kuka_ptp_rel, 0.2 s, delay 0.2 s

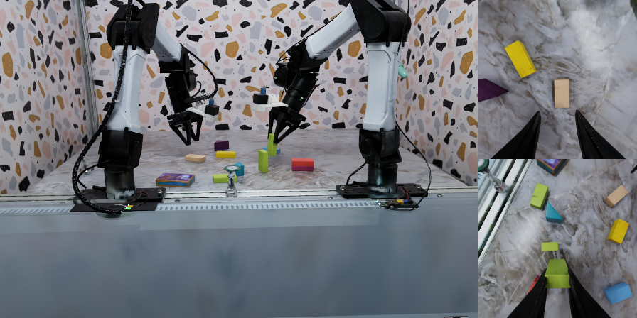R joints 32 92 62 -51 -29 -79, 216 -78 92, -14 47 -87, 93 37 5, 29. L joints -17 109 81 -62 14 99, 321 163 66, -9 -24 -97, -89 45 -3, 49. Camera -866 68 347, 96 -4 -28, -4 -100 0

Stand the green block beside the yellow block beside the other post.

R: PTP_REL {A1 1.25, A2 0.47, A3 0.03, A4 0.63, A5 0.97, A6 0.56}
R: GRIP(0.0)
L: PTP_REL {A1 -0.03, A2 0.11, A3 0.19, A4 -0.07, A5 0.01, A6 -0.07}
L: GRIP(50.2)
